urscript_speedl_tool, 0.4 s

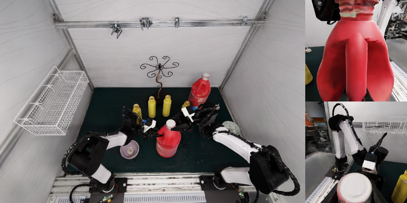R 91 581 341, -97 0 -25, -25 -1 97, 47. L 42 693 348, 98 7 -18, -18 0 -98, 15. Camera 880, 0 76 64, 100 0 0

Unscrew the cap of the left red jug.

speedl(in_tool([0.041, 0.000, 0.001, -0.01, 0.01, -0.06]), a=5) # right
rq_move(140) # right
speedl(in_tool([0.000, -0.001, 0.000, 0.01, 0.01, 0.00]), a=5) # left
rq_move(255) # left
